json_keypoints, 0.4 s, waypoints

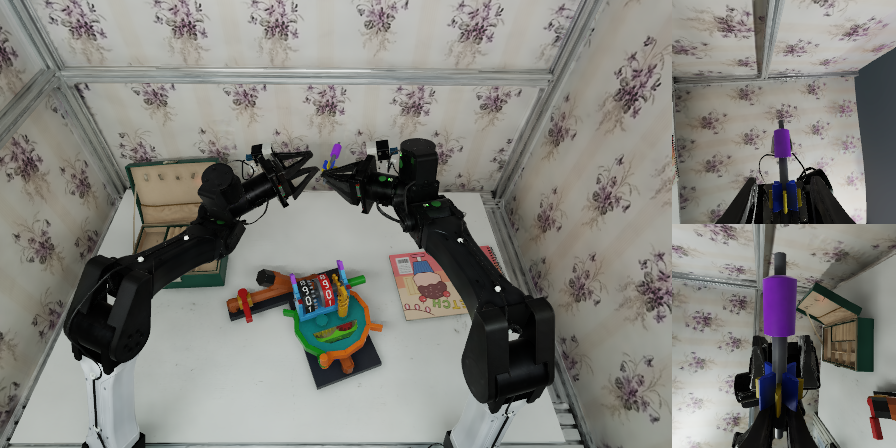R 455 -60 341, 43 89 -15, 4 -18 -98, 8. L 501 -17 335, 47 -85 21, -8 20 98, 38. Camera -113 -62 867, 65 -1 -76, 0 -100 2
{"right": {"points": [403.8, -166.9, 358.3, 454.5, -57.3, 354.6, 455.7, -62.4, 326.9]}, "left": {"points": [444.5, 85.8, 309.1, 499.0, -11.0, 362.8, 503.8, -22.4, 306.2]}}

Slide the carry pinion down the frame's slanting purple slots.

{"right": {"points": [410.5, -162.3, 350.8, 462.0, -53.6, 346.5, 463.6, -56.9, 326.8]}, "left": {"points": [444.6, 85.8, 308.8, 499.1, -11.1, 362.5, 503.9, -22.4, 305.6]}}
